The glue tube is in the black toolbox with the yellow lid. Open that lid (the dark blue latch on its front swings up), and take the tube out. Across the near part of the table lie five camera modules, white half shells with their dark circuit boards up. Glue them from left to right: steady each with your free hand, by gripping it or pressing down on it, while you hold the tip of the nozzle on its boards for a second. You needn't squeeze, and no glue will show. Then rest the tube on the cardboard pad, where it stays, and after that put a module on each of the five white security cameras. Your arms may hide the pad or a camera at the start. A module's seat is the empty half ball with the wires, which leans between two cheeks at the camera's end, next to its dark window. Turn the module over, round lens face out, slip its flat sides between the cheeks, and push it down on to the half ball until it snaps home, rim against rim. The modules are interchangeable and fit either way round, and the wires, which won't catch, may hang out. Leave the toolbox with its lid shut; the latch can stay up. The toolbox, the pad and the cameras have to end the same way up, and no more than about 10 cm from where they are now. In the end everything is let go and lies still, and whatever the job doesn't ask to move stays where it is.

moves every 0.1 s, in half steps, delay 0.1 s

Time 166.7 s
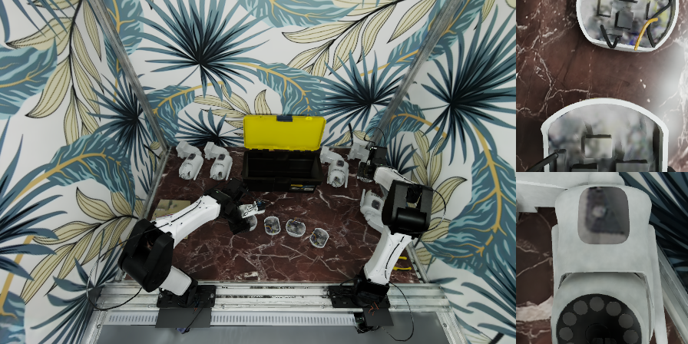C551 R631701411535575556589491456000 L486701343532594511532500405062

R510536503492500501500
R508540499490500503500
R508546496488500503500
R505548494488498503500
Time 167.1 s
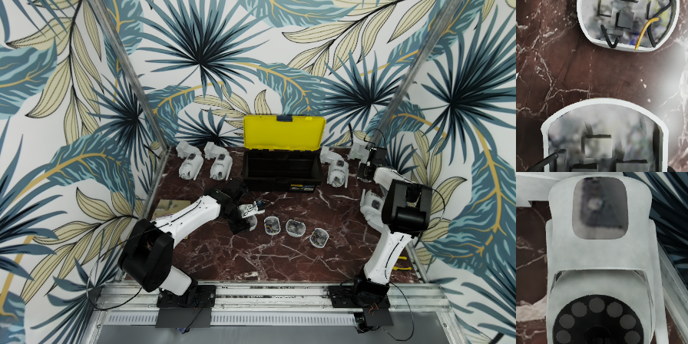C551 R632702410535576555589491456000 L486701343532594511532500405062

R503552492488498503500
R503556490485498504500
R502558487485500504500
R502564484482500504500
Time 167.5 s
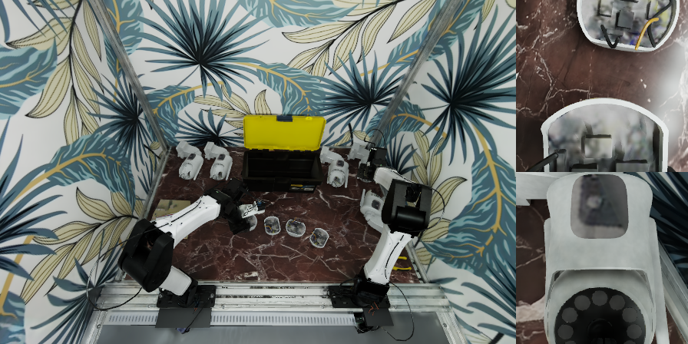C551 R632703410535576555589491456000 L486701343532594511532500405062

R503566482482500504500
R503566482482500504500
R502566484482500504500
R503566482482500504500
R503566482482500504500
R503566482482500504500
R502566484482500504500
R502566484482500504500
R503566482482500504500
R502530497492498501500
R501494508501498498500
R500476510505498496500
R498458509508498496500
R490438507508496496500
R482418504510494497500
R463422502507486498500
R445434507506480499500
R431454509502472501500
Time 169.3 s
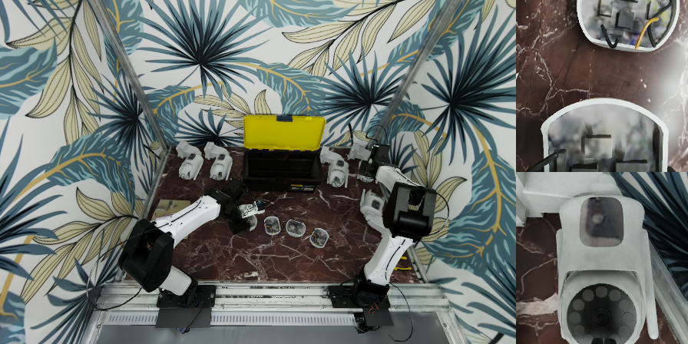C551 R630694410534574558590492457000 L486701343532594511532500405062

R422472507499468502500
R421480506498466503500
R419484502498464503500
R418488499496464505500
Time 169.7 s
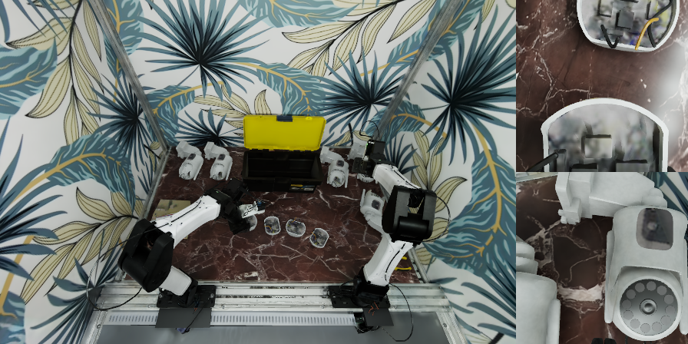C551 R618689411524574563595495470000 L486701343532594511532500405062

R417490498495464504500
R416492499495464504500
R414492498495464504500
R416490499495464504500
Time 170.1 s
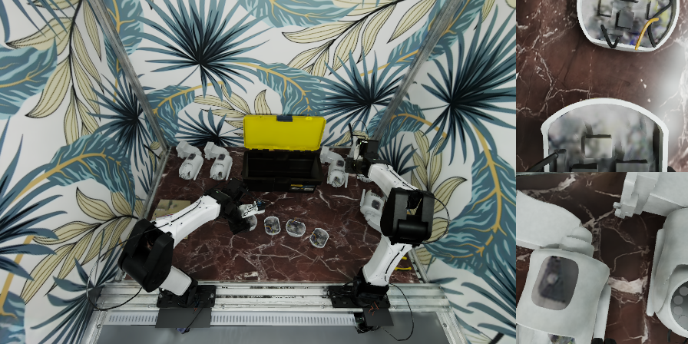C551 R606689411512576564599497486000 L486701343532594511532500405062

R416490499496464505500
R416482502498464503500
R416476505499462504500
R419466512504464505500
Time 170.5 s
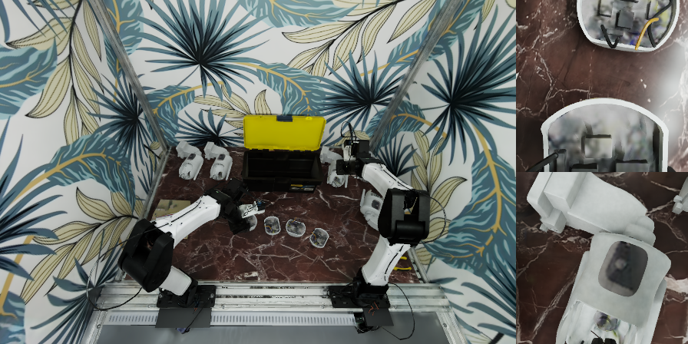C551 R594690410499579561600499502000 L486701343532594511532500405062

R421460516506466505500
R431472519508474503500
R438488519506478502500
R450508517504486501500
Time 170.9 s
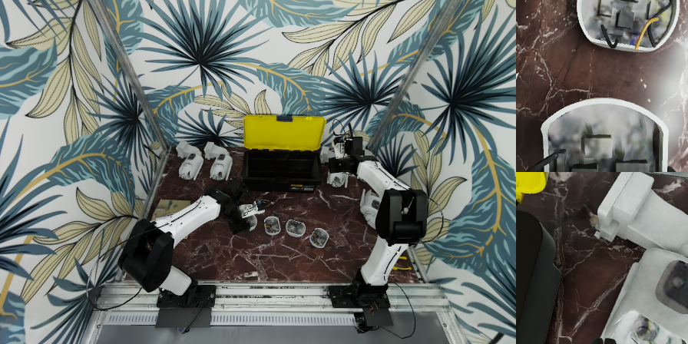C551 R582687411488578561599502516000 L486701343532594511532500405062

R458522519503492500500
R461524518
R462530517498496499500
R465528514
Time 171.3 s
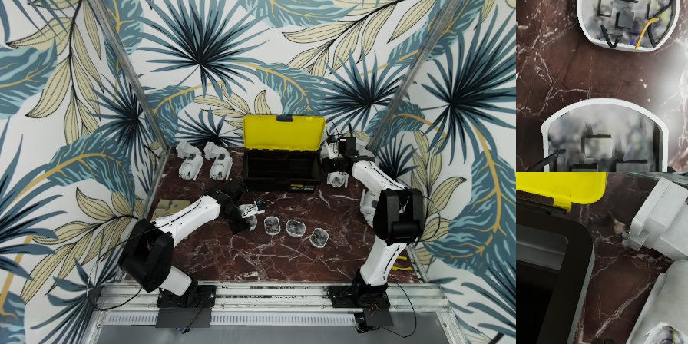C551 R575687411484577562598502522000 L486701343532594511532500405062

R470522513
R476516515
R478510516
R471510516
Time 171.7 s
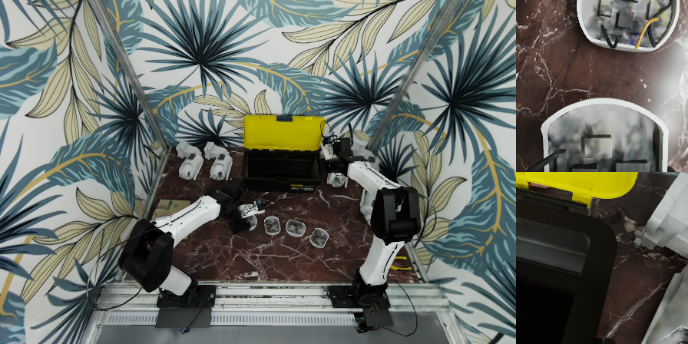C551 R573689411486578561598501521000 L486701343532594511532500405062

R466510515
R461510516500494503500
R461508516502494504500
R466508515502494504500
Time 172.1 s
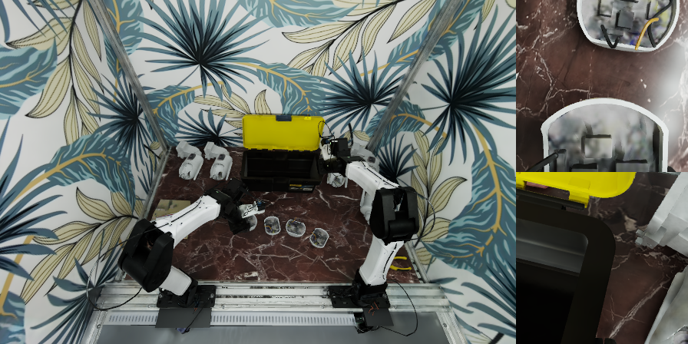C551 R571689411487579561598500520000 L486701343532594511532500405062

R471506516502494504500
R475506516502494504500
R475506516502494504500
R475506516502494504500
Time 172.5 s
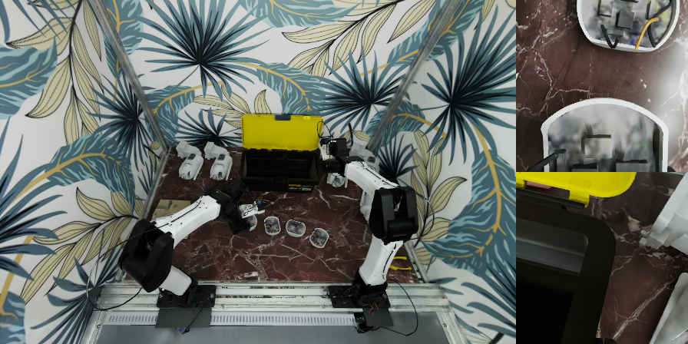C551 R570689411487579561598501520000 L486701343532594511532500405062

R475506516502494504500
R478506513503494502500
R481502508502494501500
R489498504
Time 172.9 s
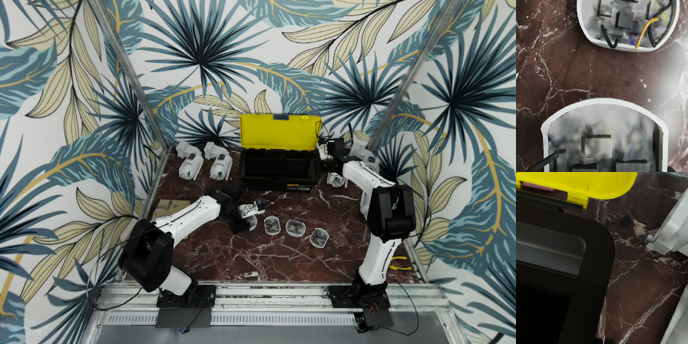C551 R568690413486578561598501521000 L486701343532594511532500405062

R496498502
hold
hold
R509484494500500500540 L506496502495496494490
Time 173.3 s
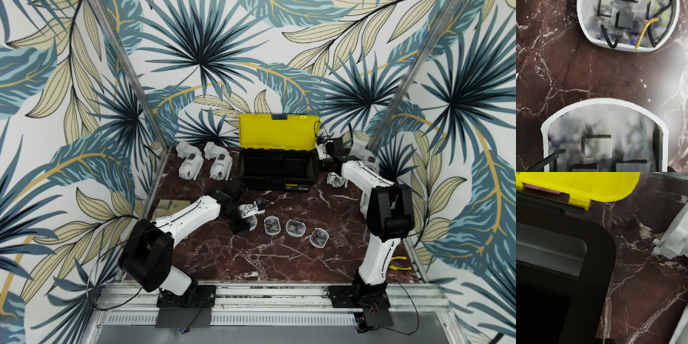C551 R567690413485578561598502522000 L486701343532594511532500405062

R516470489500498500540 L512492504488490486490
R519458482500498500540 L520486503484488478490
R528448476501500498540 L525484506482484474490
R536430469503502500534 L533480510476480469490
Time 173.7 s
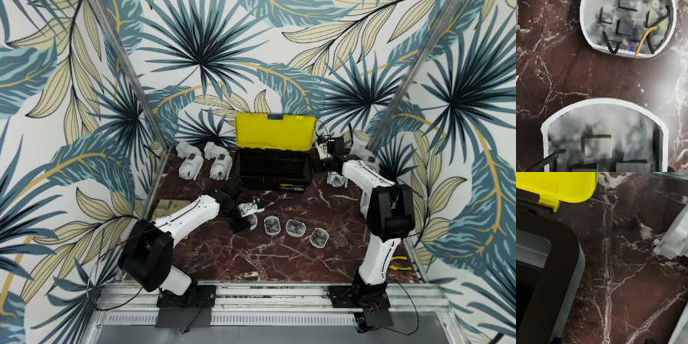C551 R568690413484578560597503523055 L487700344536593509535496406062

R536414462504502498515 L538478513472478464490
R532410454 L541476518468474459490
R532414447502504497500 L542476517467474458490
R522428437500504500500 L544474515466474455490
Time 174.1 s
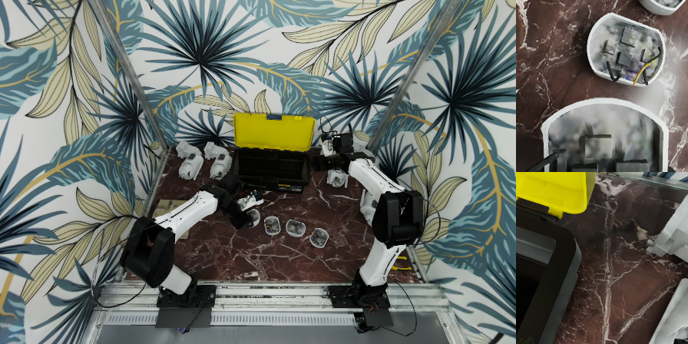C551 R568680409481577561597504525079 L490697346549587505544480412062

R510440433498504503500 L547472518466474455490
R503452432491504516500 L546468519468474453490
R499468432485504526500 L546468522468474453490
R491484431481502536500 L545468524468474453490
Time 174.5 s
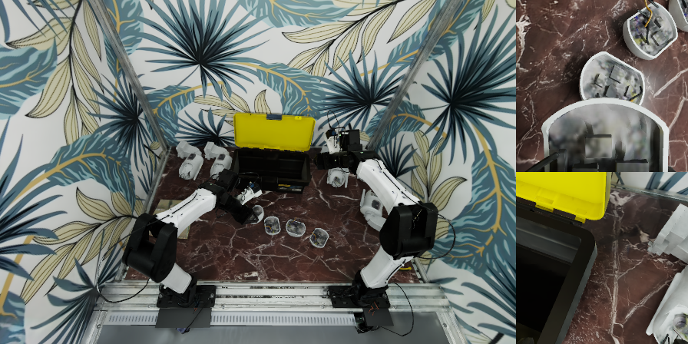C551 R567669402476574562596509527079 L495693348564577502550460423062

R484488431479502542500 L543470522468474453490
R484490431479504544500 L541472518466476452490
R480490433480502547500 L538474516465476454490
R477492433478502549500 L537474518465476454490
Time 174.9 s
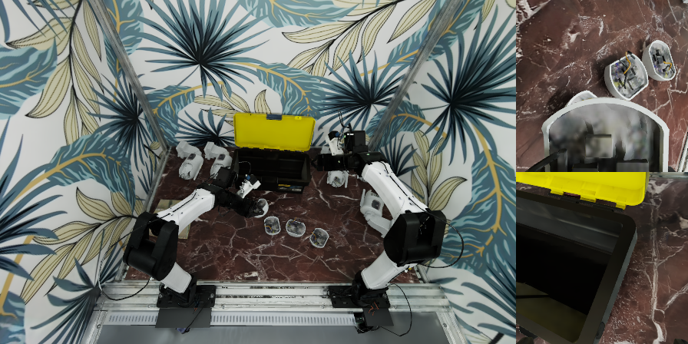C551 R562666395459572556591530528079 L500688352578563504550442436062

R476492435480502550500 L537472520468476453490
R475492436481502548500 L536470522468476453490
R474490441483502550500 L538468523469478452490
R475486446486502549500 L536462525472478451490
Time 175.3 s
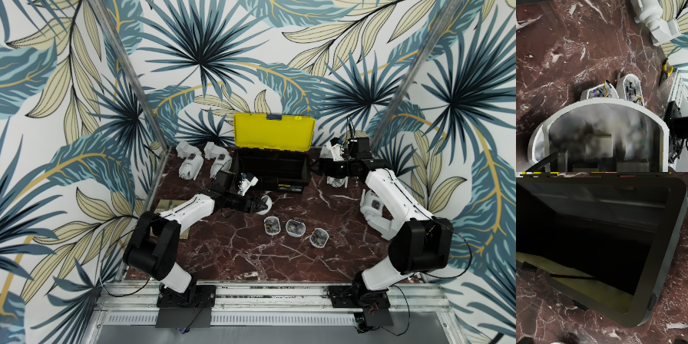C551 R556666386441565548580554526079 L505686354588548507545424454062

R476488449487502550500 L536460525473478452490
R474490451487502550500 L534460525473476452490
R473488452489500552500 L535460524473476452490
R474486455490500550500 L534460521475478454490
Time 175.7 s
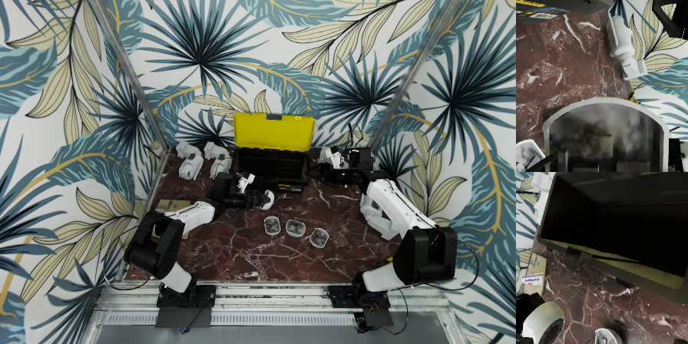C551 R550666378425552542564574521079 L508682358594531515534410472062

R472486457490500550500 L532460524475476454490
R472488457492502551500 L530460527476472455490
R471488458492502551500 L527460528476470455490
R470492460492500551500 L528468523477472458490
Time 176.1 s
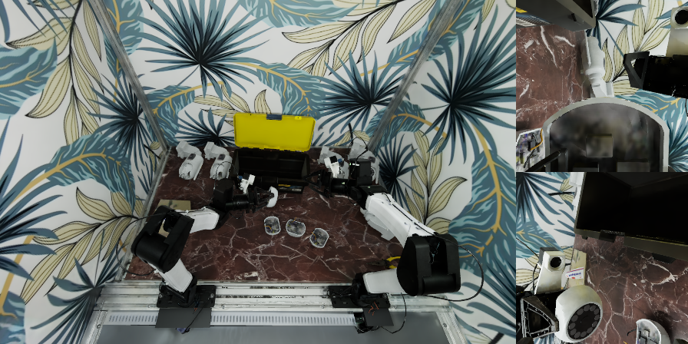C551 R545668370414535537543589515079 L513679360596515522518402489062

R470490463494500551500 L526476519479476462490
R473488462496502552500 L516482515486482472490
R474484461499504552500 L506486512493488480490
R487474478504506538500 L500486510500492487490
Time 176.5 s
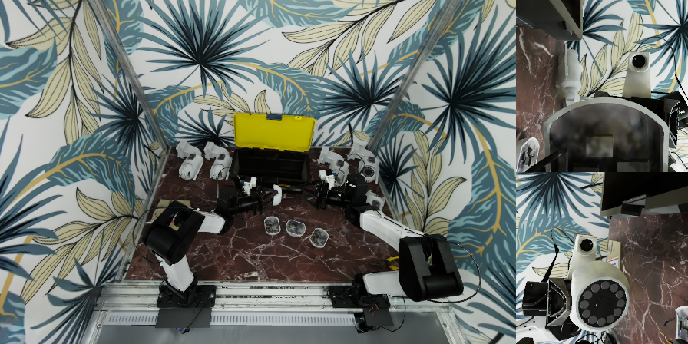C551 R539672362407516533520598507079 L517676361595505530504400502062

R494480488504506528500 L500494507502494491490
R499486494502506521500 L499502504501496496490
R498506489496506515500 L499506504
R500518487492506511500 L500506503
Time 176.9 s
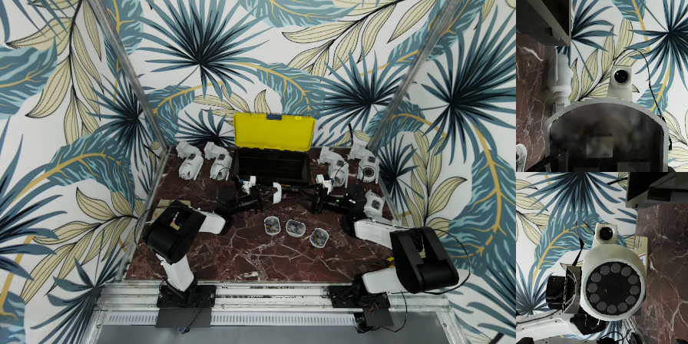C551 R535671359405503531505600506079 L517675362595501532500400502062

R503514490493508510500
R505512494496508509500
R506514495495508506500
R507516498495510506500
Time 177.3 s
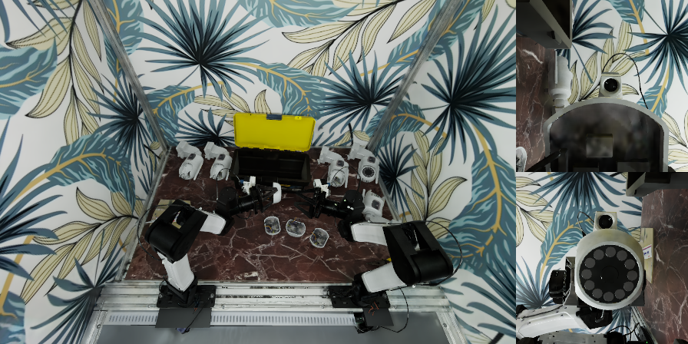C551 R534673356404500529501600502079 L517675362594500533499400502062

R505516496494510505500
R507514498495510504500
R510510500496510502500
R514506505499512502500
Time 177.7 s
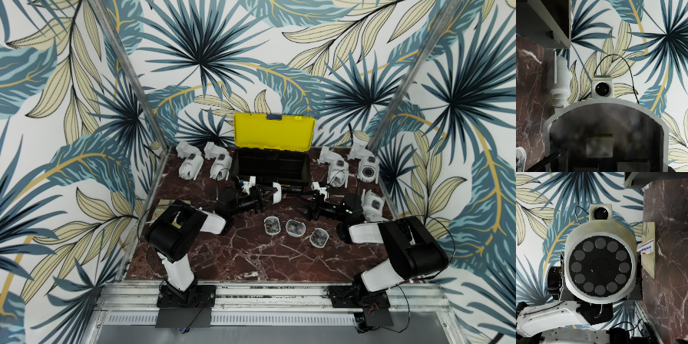C551 R533675355404499528499600500079 L517675362594500533499400502062

R512508507497512500500
R512510507497512500500
R512512507496512502500
R512508507497510500500
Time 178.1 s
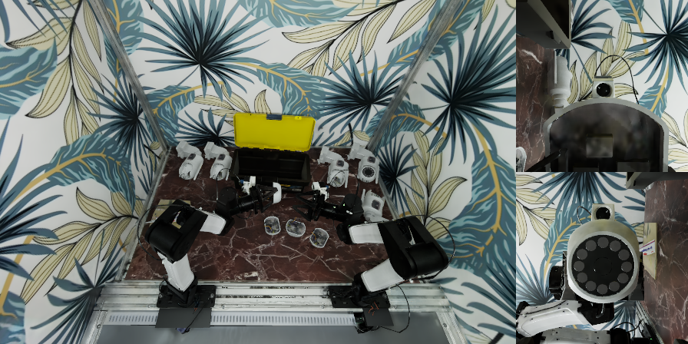C551 R533675354404498529498600500079 L517675362594500533499400502062

R510504507497508500500
R505498506
R505498504
R503498502
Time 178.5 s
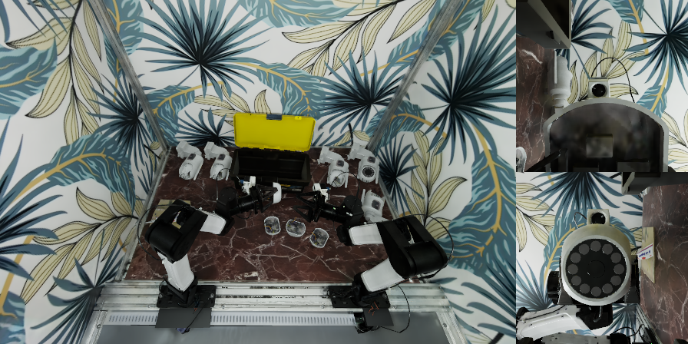C551 R534676355405498532498600499079 L517675362594500533499400502062

hold
hold
hold
hold
hold
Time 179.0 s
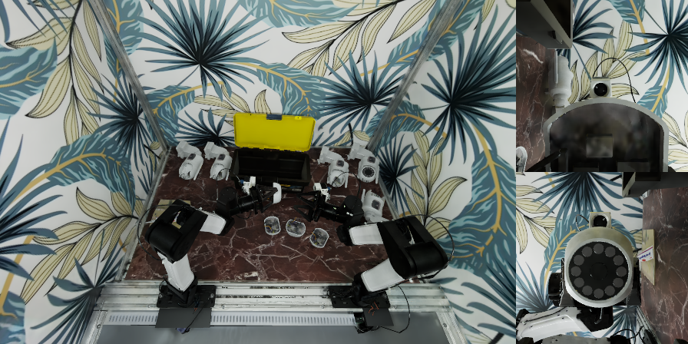C551 R534676355405498532498600499079 L517675362594500533500400502062

hold
hold
hold
hold
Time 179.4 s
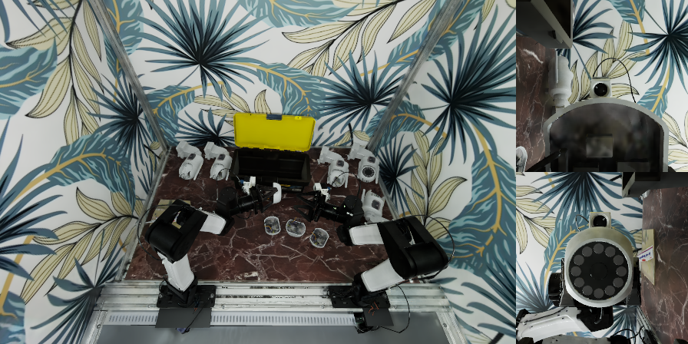C551 R534676355405498533498600499079 L517675362594500533500400502062

hold
R485500516500502500500
R471500536500506500500
R457498550500508500500
R450498557500508500500
R465500544500508500500
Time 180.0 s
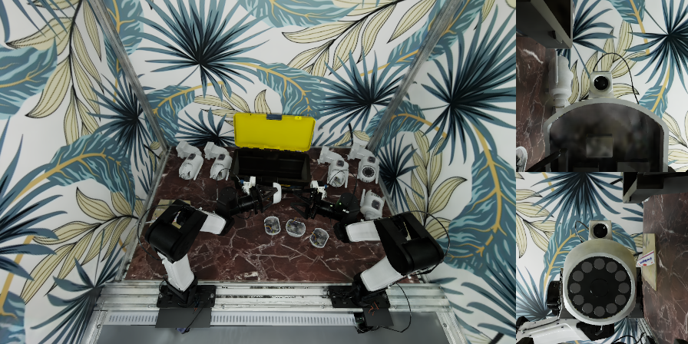C551 R530675359406498534498600499079 L517675362594500533500400502062

R470502537498506499500
R469504532
R466502529
R472504524
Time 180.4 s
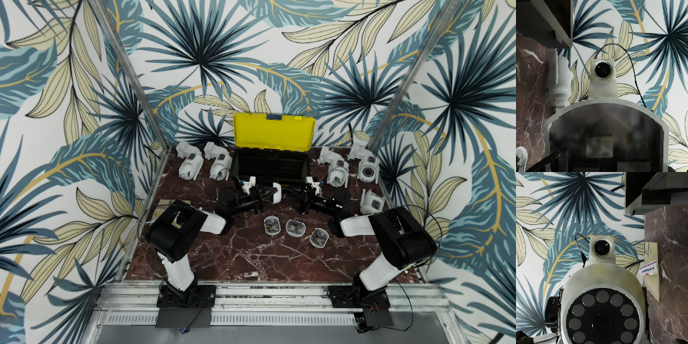C551 R526675364406498535498600498079 L517675362594500533500400502062

R477506518
R476506515
R473504512503500500500
R472502514
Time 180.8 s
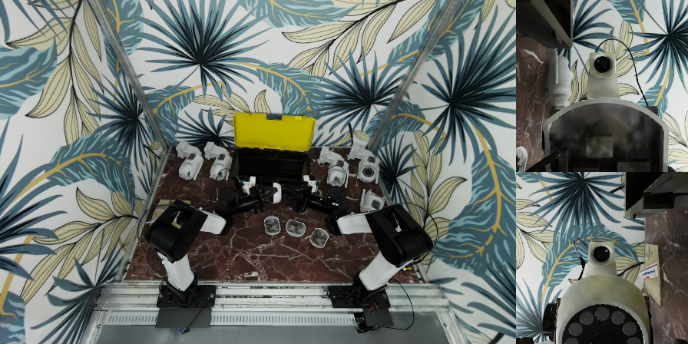C551 R523675365407499536498600497079 L517675362594500533500400502062

R474502515
R475500514
R482500511
R486500509
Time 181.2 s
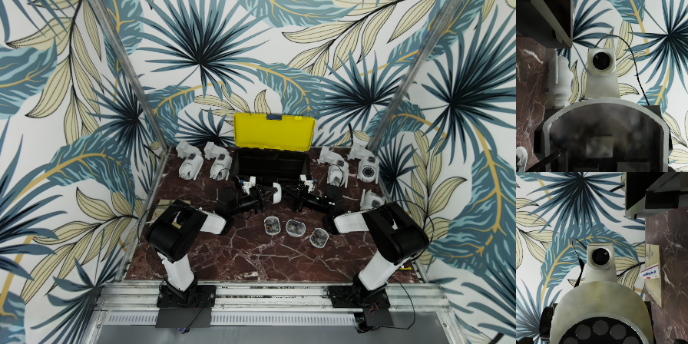C551 R520675366406499535498600497079 L517675362594500533500400502062

R488500509
R488500509
R488500509
R488500509
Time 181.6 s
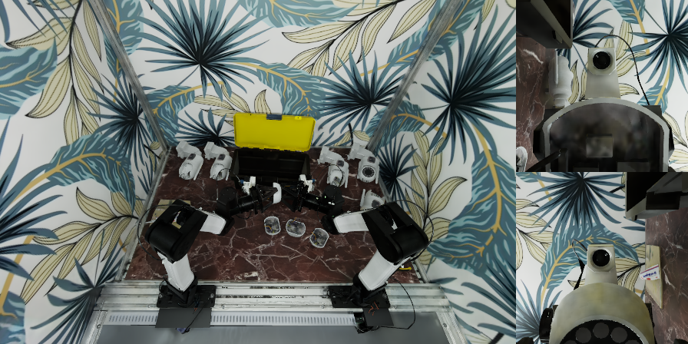C551 R520675366407499536498600498079 L517675362594500533500400502062

R491502506
R496502502
hold
hold
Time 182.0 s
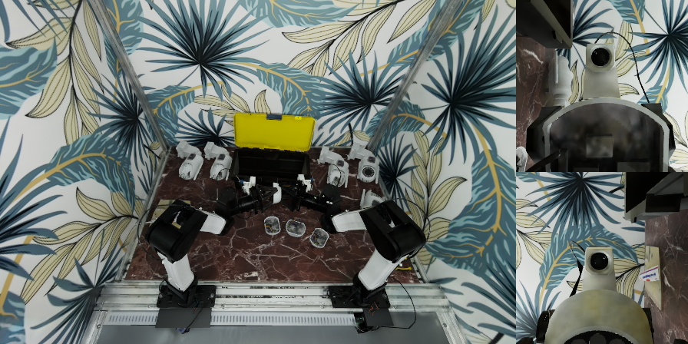C551 R518676367407499536498600498079 L517675362594500533500400502062

hold
R500498500502498501471
R500496500502498501471
R500496500502498501484
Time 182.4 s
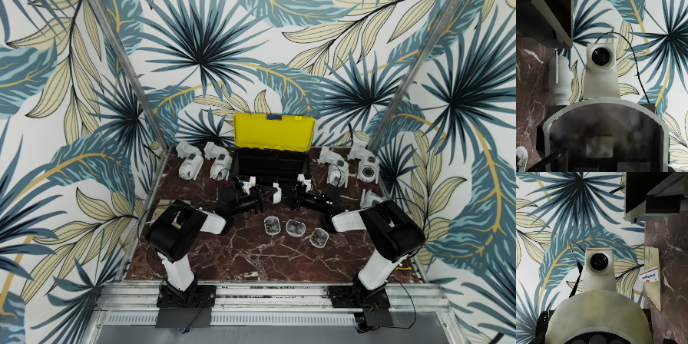C551 R518675367407499536498600499064 L517675362594501533500400502062

R500498500500498500489
R500500500500498500489
R500498500500500500489
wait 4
L500498500501500498524
L500498500501500498524
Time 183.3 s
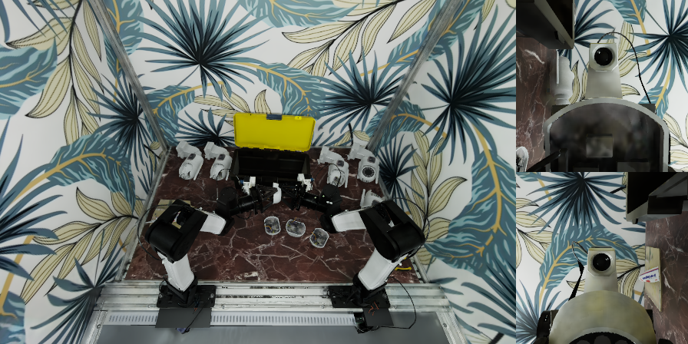C551 R518675367407499536498600499061 L517675362594501533500400502065

L500498500500500500517
L500504500
L500508500
L500508500
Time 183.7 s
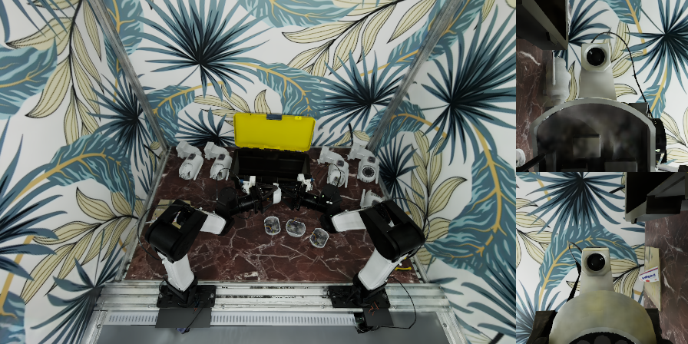C551 R518676367407499536498600499061 L517674362594499533499400500084

R498496496502496501490 L501506496499502502500
R498494493502494501490 L502504494
R524500485500496497490 L478508489498500506500
R548504476498496493490 L452512484496498509500
R571508475494498485490 L450518477496496522500
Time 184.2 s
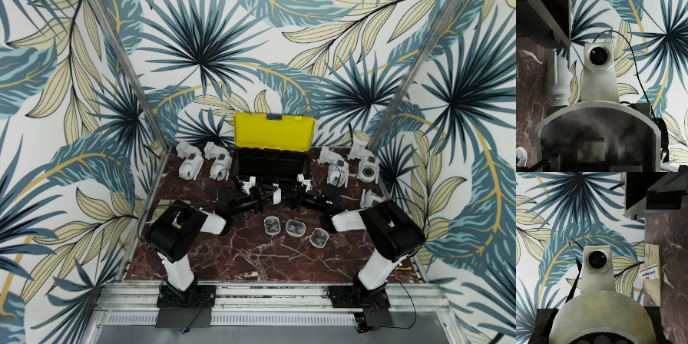C551 R519676367406499534499600498061 L516676362594501533500400502084

R580512477488498479490 L458514476498494529500
R576522482483498472490 L480518473500496540500
R574536481478496469490 L489536474496496549500
R572542484474496468490 L496550475491494556500
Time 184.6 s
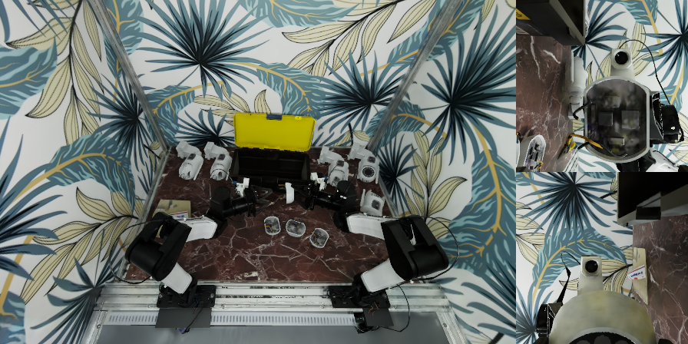C551 R532673366408508537508600497061 L511675358593512536512401501084

R574538485474496468490 L498550479491494558500
R572538484473496470490 L494546481491492558500
R572540481471494468490 L490546483493492560500
R571536478470494470490 L489548482492492561500
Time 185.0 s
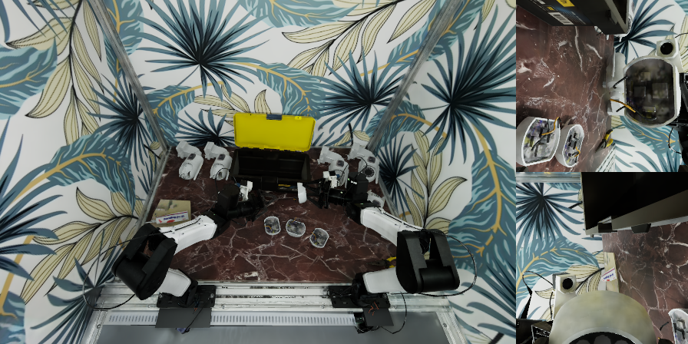C551 R545676368412526539523597489061 L513681354586536536537407505084

R572530474472494471490 L487550480492492561500
R572532471472494471490 L483544480493490562500
R572538471470496473490 L480538480495490561500
R570538473470496473490 L479536482495490561500
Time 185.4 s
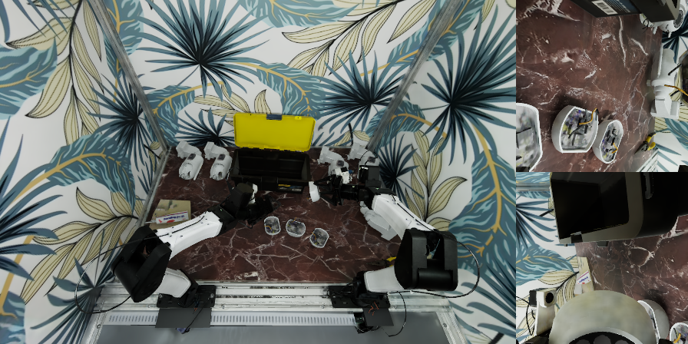C551 R558676370418542538538591482061 L514686351573559535560420508084

R572534474470498473490 L478538483495490561500
R574528475470498473490 L477544480493490562500
R574526475470498473490 L474542478493488562500
R574526475470498473490 L473538480493488562500
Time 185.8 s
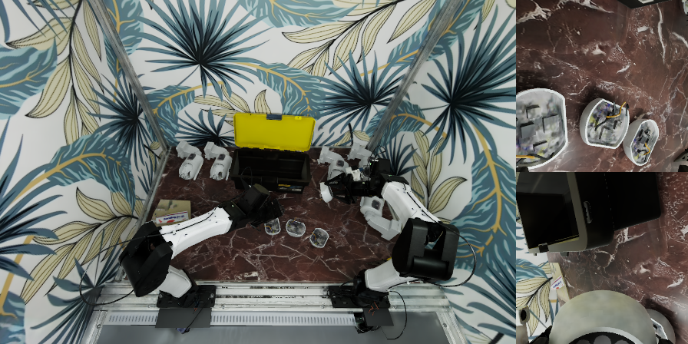C551 R570678371426557536551582475062 L516689347555576535578439510084

R572528474470498473490 L470534480495488561500
R573526472469500474490 L469532482495488561500
R575524473469500474490 L467530478495486564500
R575524473469500474490 L467528478495486564500
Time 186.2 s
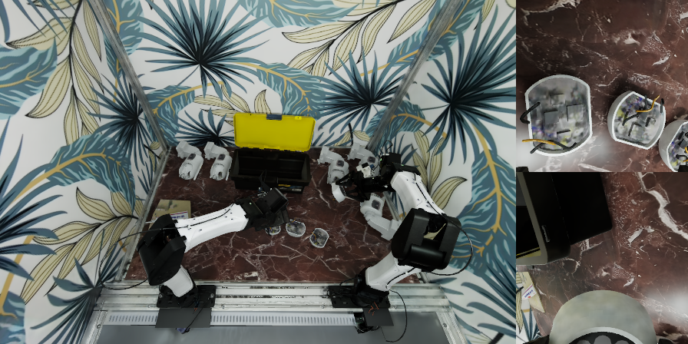C551 R583679372437570532563571468062 L517693344533588534591461511084

R574524475469502474490 L464526475495486564500
R572524474469502474490 L470526480497488558500
R573522472468502476490 L479522482499490554500
R575520473468502476490 L477516488499492542500
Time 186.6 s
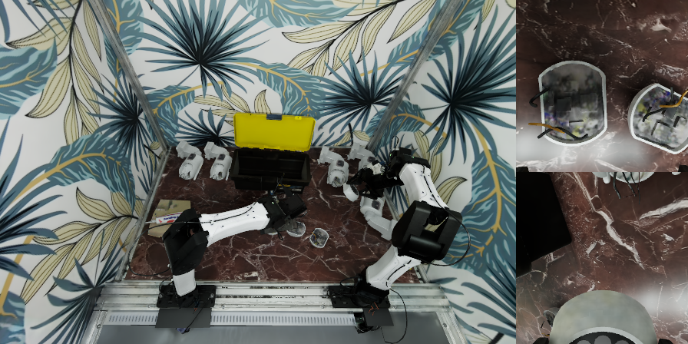C551 R596680373449582528572558463062 L520697341511594533598484513084

R576520475468504476490 L470508493500492530500
R575522473468504476490 L460500497500492520500
R574522471468504476490 L464498501501492516500
R574522471468504476490 L470496503502494511500
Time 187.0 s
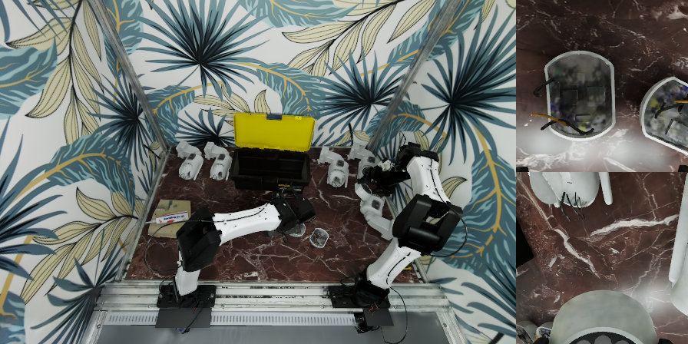C551 R609680375463590523579543457062 L520699339501595533599494513084

R574520471468504476490 L474496505502494511500
R550520470474502485490 L478496503501494508500
R543520470474502488490 L486496502501496506500
R538520469473504490490 L492498501
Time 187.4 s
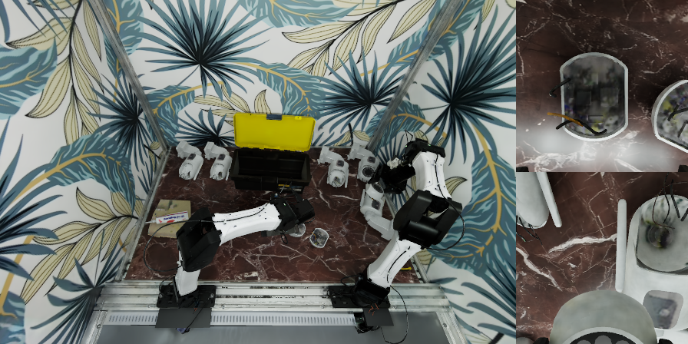C551 R620681375477596517583529453062 L517698339497594533599498515084

R542516474476504489490
R532516474478504493490
R525516474479504494490
R518516476481504498490
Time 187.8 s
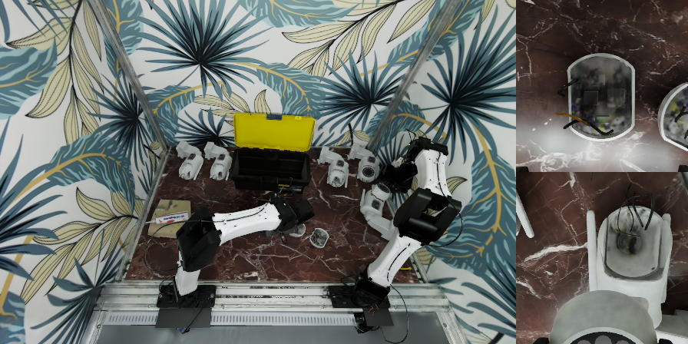C551 R627681375484598514585520451062 L516698339495594533599500516084

R517518478481504498490
R516518479483504500490
R516518479483504500490
R516516479484504501490
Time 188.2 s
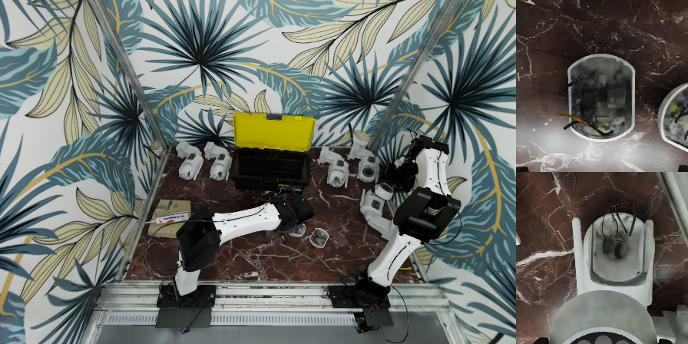C551 R630681376488599512585516450062 L516698339495594533599500516084

R514516481484504501490
R508516479483502502490
R504518478485502504490
R498518476485502506490
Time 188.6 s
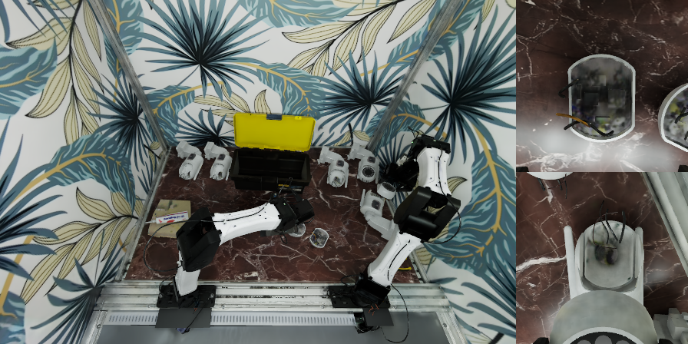C551 R632681376491599512585514449062 L516698339495594533599500516084

R496518475485502506490
R496518475485502506490
R496518475485502506490
R497516478486502505490
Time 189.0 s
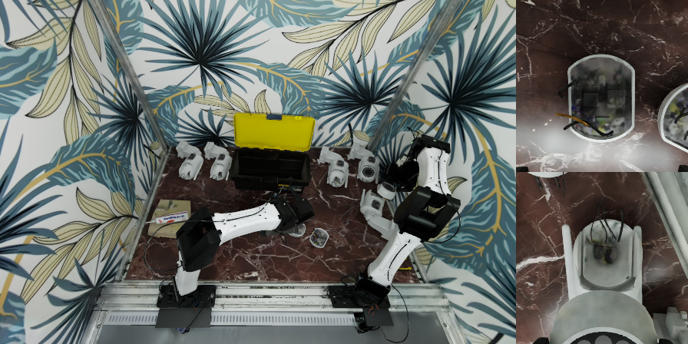C551 R632682376490599510585513449062 L516698339495594533599499516084

R496512485489502504490
R497506490495502504490
R498500496
hold
